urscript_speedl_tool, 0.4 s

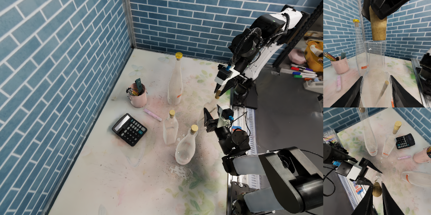R 222 497 385, -43 79 -44, -71 1 71, 19. L 220 610 374, -28 -7 96, 96 0 28, 55. Camera 795, 0 85 53, 100 0 0

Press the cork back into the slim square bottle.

speedl(in_tool([-0.001, 0.000, 0.000, 0.01, 0.00, -0.01]), a=5) # right
rq_move(255) # right
speedl(in_tool([0.000, 0.000, 0.000, 0.00, 0.00, 0.00]), a=5) # left
rq_move(217) # left
